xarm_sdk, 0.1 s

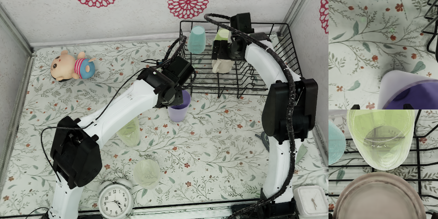R 567 -273 113, 57 -1 -82, -12 -99 -7, 93. L 380 -26 123, 41 -7 -91, 3 -100 9, 40. Camera -40 -3 835, 47 -1 -88, -7 -100 -2
right.set_servo_cartesian([566.8, -272.7, 113.1, -175.2, -34.3, -9.7])
right.set_gripper_position(842)
left.set_servo_cartesian([379.8, -26.1, 123.0, 174.5, -24.2, 4.0])
left.set_gripper_position(364)

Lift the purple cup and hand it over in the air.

right.set_servo_cartesian([565.5, -270.7, 140.5, -174.7, -36.9, -9.6])
right.set_gripper_position(850)
left.set_servo_cartesian([382.0, -24.9, 116.1, 174.8, -23.5, 3.8])
left.set_gripper_position(374)
